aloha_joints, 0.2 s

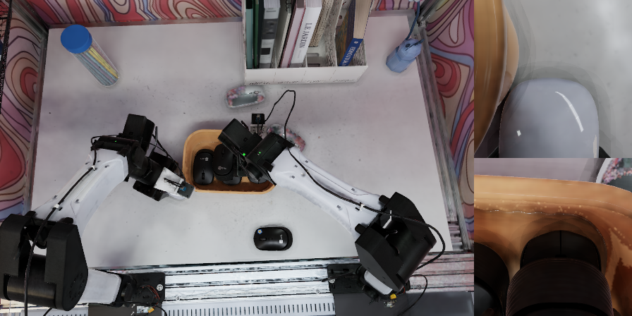R joints 46 114 83 -52 6 46, 293 -39 46, 17 0 -99, -4 -100 0, 68. L joints -12 102 59 -51 19 107, 257 189 18, -15 -31 -94, -88 47 -2, 56. Camera 131 17 834, 22 -1 -97, -4 -100 0
[-0.216, 1.780, 1.022, -0.886, 0.339, 1.862, 0.62, 0.797, 1.985, 1.443, -0.911, 0.111, 0.809, 0.74]

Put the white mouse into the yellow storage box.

[-0.216, 1.792, 1.026, -0.883, 0.334, 1.862, 0.18, 0.805, 1.949, 1.490, -0.978, 0.118, 0.825, 0.73]
